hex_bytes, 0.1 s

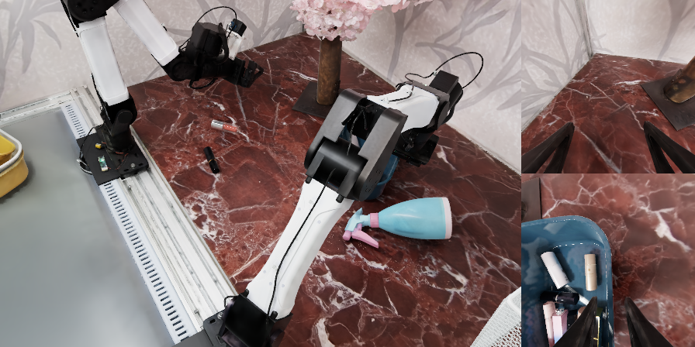R 311 679 720, 8 89 45, 87 16 -46, 39. L -41 648 1036, 58 40 71, 77 2 -64, 93. Camera 738, 0 72 70, 100 0 0

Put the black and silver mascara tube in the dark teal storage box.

8487DD7677F97FE7D9926800800800800800800000
